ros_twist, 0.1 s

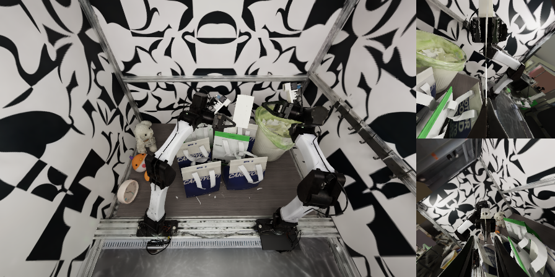R 389 -198 494, 28 95 11, 80 -17 -58, 33. L 355 -66 408, -28 -96 -10, -80 17 58, 0. Camera -118 61 893, 63 -2 -78, -1 -100 1

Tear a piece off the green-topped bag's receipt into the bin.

right_twist: {linear: {x: -0.005, y: 0.000, z: 0.000}, angular: {x: 0.00, y: 0.00, z: 0.00}}
right_gripper: {position: 0.032}
left_twist: {linear: {x: -0.003, y: 0.004, z: 0.001}, angular: {x: 0.00, y: 0.00, z: 0.00}}
left_gripper: {position: 0.000}
